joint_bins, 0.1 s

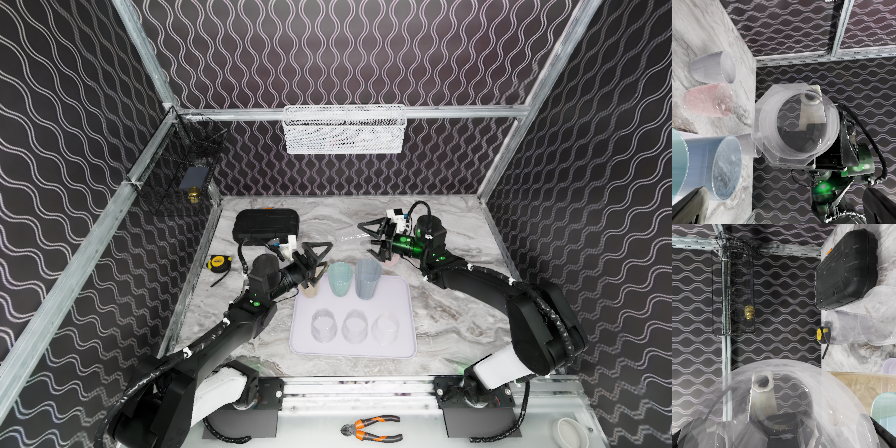R joints 25 89 50 28 -41 79, 356 -20 244, 39 91 -13, 1 -15 -99, 83. L joints -24 63 26 30 29 -83, 293 87 237, 61 -79 -10, 1 -13 99, 93. Camera -123 58 881, 63 0 -77, -1 -100 -1

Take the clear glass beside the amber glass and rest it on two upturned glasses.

129 128 126 131 130 131 215 130 131 129 130 132 126 254
